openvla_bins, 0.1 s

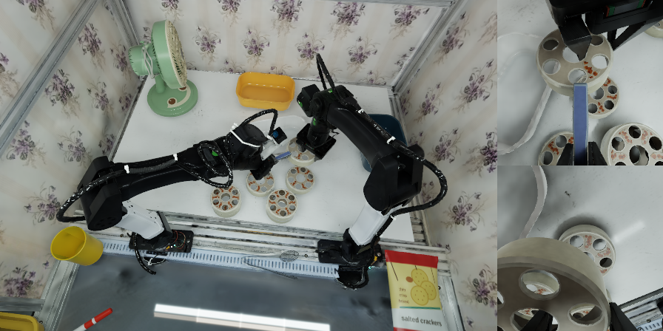R 199 -37 871, 0 50 87, 76 57 -33, 42. L 74 -17 817, 67 0 74, 48 76 -43, 10. Camera 894, 0 -49 -87

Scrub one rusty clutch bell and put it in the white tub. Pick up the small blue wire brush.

128 128 128 128 128 128 0 130 128 132 127 126 129 0
